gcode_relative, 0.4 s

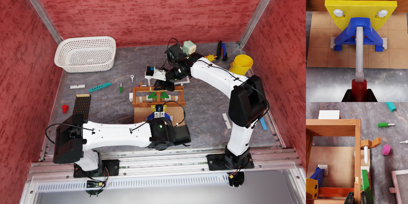R 327 14 150, 3 65 -76, 100 -4 0, 7. L 131 10 113, 55 -2 -84, -4 -100 1, 18. Camera -133 34 831, 49 0 -87, -5 -100 -2

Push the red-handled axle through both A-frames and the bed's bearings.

T1 G91 G1 X0.1 Y0.1 Z0.0 A0.0 B0.0 C-0.1 S0.0
T2 G91 G1 X10.7 Y-1.1 Z-0.4 A0.1 B-0.1 C-0.1 S0.0
